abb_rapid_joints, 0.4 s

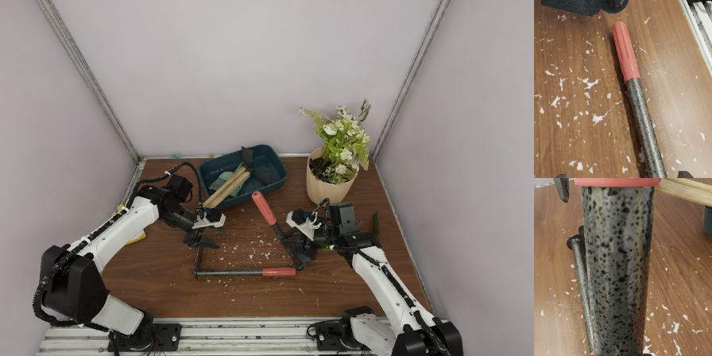R joints 11 61 42 -30 -57 -37, 220 -117 192, 19 89 -41, 96 -26 -12, 22. L joints -20 89 71 -64 49 76, 234 88 180, -16 -74 -65, -98 17 4, 54. Camera -127 -70 883, 65 1 -76, 0 -100 -1
T_ROB_R: MoveAbsJ [11.4,61.2,41.5,-30.4,-57.0,-37.4], vmax, fine, tool0;
T_ROB_R: g_MoveTo 21.6;
T_ROB_L: MoveAbsJ [-19.6,89.1,71.3,-63.9,48.9,75.5], vmax, fine, tool0;
T_ROB_L: g_MoveTo 54.4;

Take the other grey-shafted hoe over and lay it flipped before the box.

T_ROB_R: MoveAbsJ [25.5,68.0,27.0,23.4,-57.5,3.6], vmax, fine, tool0;
T_ROB_R: g_MoveTo 0.0;
T_ROB_L: MoveAbsJ [-16.6,100.0,80.0,-79.2,68.9,95.3], vmax, fine, tool0;
T_ROB_L: g_MoveTo 57.3;
